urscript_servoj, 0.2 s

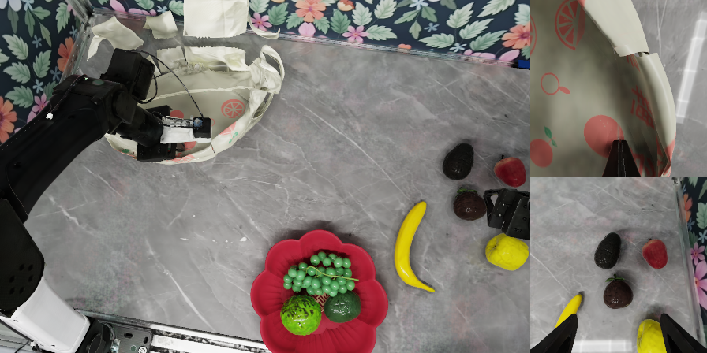R joints -18 81 60 -33 -11 -14, 359 -395 156, 58 -1 -81, -2 -100 0, 80. L joints -3 113 84 -53 19 75, 397 227 70, 9 -32 -94, -98 -17 -4, 2. Camera 166 1 732, 28 6 -96, 16 -99 -1
servoj([-0.3198, 1.4207, 1.0478, -0.5827, -0.1881, -0.2404]) # right
rq_move(37) # right
servoj([-0.0589, 1.9781, 1.4718, -0.9210, 0.3342, 1.3165]) # left
rq_move(250) # left

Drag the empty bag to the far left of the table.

rq_move(35) # right
servoj([0.1030, 2.1460, 1.7072, -1.0970, 0.3572, 1.5163]) # left
rq_move(255) # left
